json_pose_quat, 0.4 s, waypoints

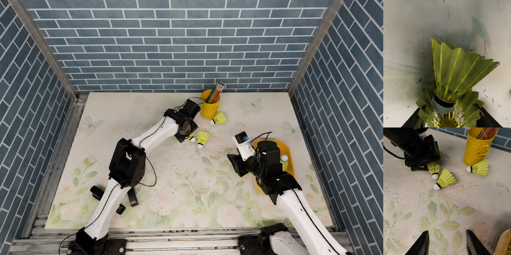R 292 -200 171, 70 42 -57, 51 -86 0, 43. L 485 -20 38, 40 -11 -91, 58 -74 35, 55. Camera -107 -22 926, 57 -2 -82, -2 -100 1
{"right": {"position": [0.292, -0.200, 0.171], "rotation": [0.121, -0.855, -0.236, -0.445], "gripper": 0.043}, "left": {"position": [0.485, -0.020, 0.038], "rotation": [0.125, 0.916, 0.338, 0.174], "gripper": 0.055}}

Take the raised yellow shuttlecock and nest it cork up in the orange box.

{"right": {"position": [0.298, -0.178, 0.172], "rotation": [0.154, -0.788, -0.303, -0.513]}, "left": {"position": [0.434, -0.042, 0.075], "rotation": [0.143, 0.921, 0.342, 0.118], "gripper": 0.048}}
